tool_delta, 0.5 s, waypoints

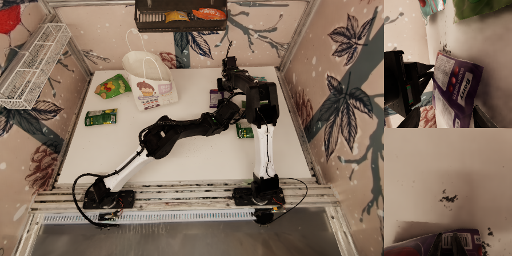R 161 820 765, -6 83 55, 99 0 11, 13. L 151 807 631, 18 39 90, -4 92 -39, 60. Camera 855, -1 85 52, 100 2 0

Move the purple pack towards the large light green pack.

R499500500500500500499 L492500512498497502501
